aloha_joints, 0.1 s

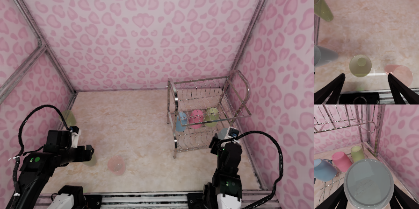R joints -15 17 22 -25 5 5, 225 -379 196, 89 -32 -34, -36 -93 -6, 73. L joints -5 41 47 -64 1 -7, 186 283 168, 51 -7 -86, 1 -100 8, 93. Camera -132 -77 875, 64 1 -76, -1 -100 -2
[-0.087, 0.714, 0.818, -1.116, 0.021, -0.120, 0.99, -0.257, 0.295, 0.392, -0.430, 0.079, 0.086, 0.77]

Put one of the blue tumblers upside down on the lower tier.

[-0.079, 0.734, 0.824, -1.191, -0.013, -0.090, 1.00, -0.302, 0.306, 0.372, -0.370, 0.023, 0.047, 0.34]
